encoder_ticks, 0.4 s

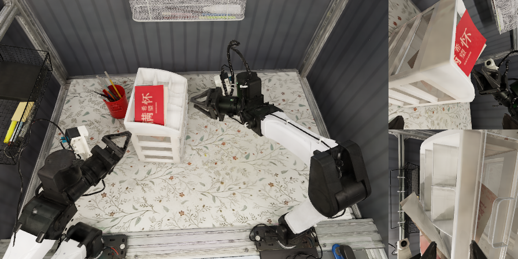R joints 20 93 64 4 -43 63, 385 -36 242, 37 88 -30, 2 -33 -94, 29. L joints -23 30 35 -22 8 -61, 232 183 265, 82 -49 -30, 1 -52 86, 96. Camera -94 -2 851, 53 -3 -85, -5 -100 0
2275,3101,2777,2096,1555,2769,29,1791,2392,2449,1795,2143,1348,96

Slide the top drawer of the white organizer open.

2224,3186,2631,2428,1410,2901,28,1791,2392,2449,1795,2143,1348,96
